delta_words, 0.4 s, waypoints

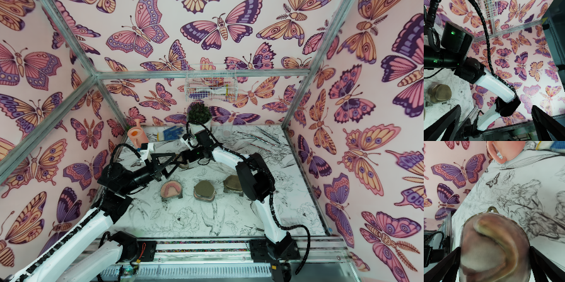R -171 686 444, -86 50 2, 39 64 66, 89. L -144 476 301, 86 -6 50, 7 -97 -24, 95. Camera 798, -1 77 64, 100 1 0

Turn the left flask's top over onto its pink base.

R right 3 up 43 near 1 cw 1 tipleft 7 close 28 L right 0 tipaway 0
